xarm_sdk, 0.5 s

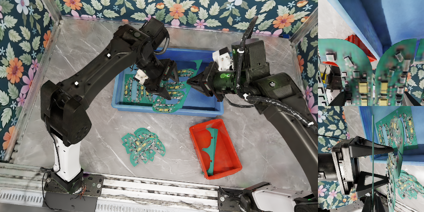R 307 -60 268, 27 73 -63, -19 -59 -78, 2. L 323 -4 187, -18 -61 -77, 95 -31 2, 68. Camera -10 16 824, 38 2 -92, 10 -99 2
right.set_servo_cartesian([306.7, -59.6, 268.0, -128.7, -1.2, -19.6])
right.set_gripper_position(15)
left.set_servo_cartesian([322.6, -3.7, 187.1, 178.7, 39.3, 71.1])
left.set_gripper_position(613)

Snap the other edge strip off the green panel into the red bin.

right.set_servo_cartesian([282.5, -95.8, 242.4, -137.5, -1.6, -16.8])
right.set_gripper_position(0)
left.set_servo_cartesian([309.4, 77.6, 172.7, 164.7, 27.9, 56.2])
left.set_gripper_position(578)
